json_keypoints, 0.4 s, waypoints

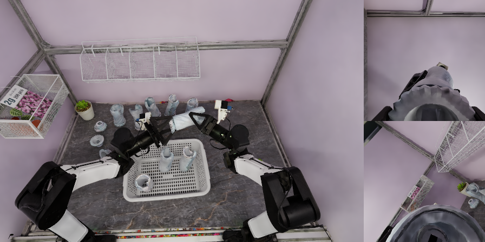R 371 -102 317, 55 80 23, 54 -13 -83, 55. L 357 -16 287, 49 -86 14, -5 13 99, 70. Camera -116 -50 876, 64 -1 -77, -3 -100 -1
{"right": {"points": [304.9, -198.2, 289.7, 350.7, -96.8, 348.4, 391.2, -106.8, 285.6]}, "left": {"points": [297.6, 87.4, 270.7, 354.7, -9.6, 332.1, 358.8, -21.8, 242.8]}}

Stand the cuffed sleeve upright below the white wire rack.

{"right": {"points": [298.7, -185.2, 288.2, 348.4, -82.0, 327.7, 367.1, -85.7, 299.3]}, "left": {"points": [299.5, 85.8, 275.8, 349.6, -18.7, 315.4, 351.8, -24.5, 267.0]}}
